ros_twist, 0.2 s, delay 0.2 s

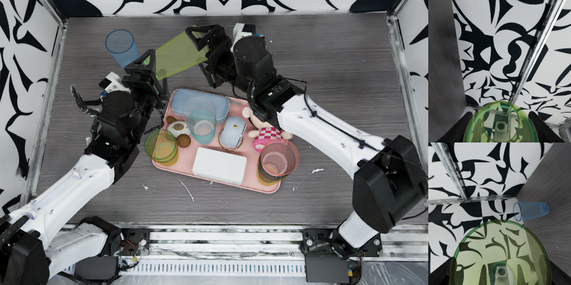R 427 61 279, 66 71 -22, -15 -17 -97, 89. L 393 157 263, 97 -24 -11, 15 17 97, 63. Camera 2 1 873, 31 3 -95, 0 -100 -3

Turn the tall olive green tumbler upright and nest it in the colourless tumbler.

right_twist: {linear: {x: 0.020, y: 0.014, z: -0.007}, angular: {x: 0.00, y: 0.00, z: 0.00}}
right_gripper: {position: 0.090}
left_twist: {linear: {x: 0.000, y: 0.001, z: -0.002}, angular: {x: 0.01, y: 0.01, z: 0.00}}
left_gripper: {position: 0.056}
